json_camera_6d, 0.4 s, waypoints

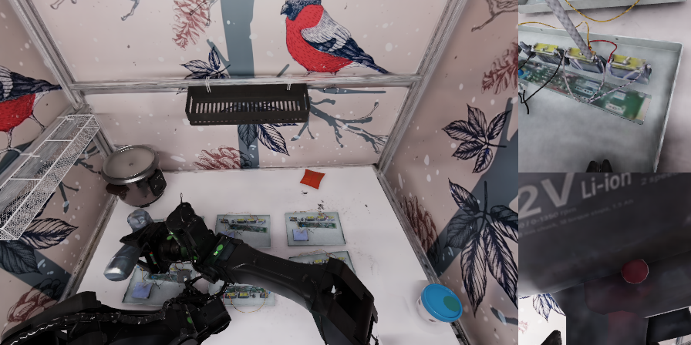R -299 177 589, -97 9 21, 17 89 42, 47. L -229 370 749, -38 -6 92, 92 -2 38, 0. Camera 807, -1 -70 -71
{"right": {"position": [-0.299, 0.177, 0.589], "rotation": [0.151, -0.440, 0.885, 0.169, 0.894, 0.416], "gripper": 0.047}, "left": {"position": [-0.229, 0.370, 0.749], "rotation": [0.005, -0.998, -0.065, 0.924, -0.020, 0.383], "gripper": 0.000}}

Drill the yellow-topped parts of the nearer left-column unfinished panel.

{"right": {"position": [-0.298, 0.163, 0.575], "rotation": [0.136, -0.458, 0.878, 0.123, 0.887, 0.444], "gripper": 0.003}, "left": {"position": [-0.229, 0.382, 0.754], "rotation": [-0.009, -1.000, -0.013, 0.929, -0.013, 0.369], "gripper": 0.000}}
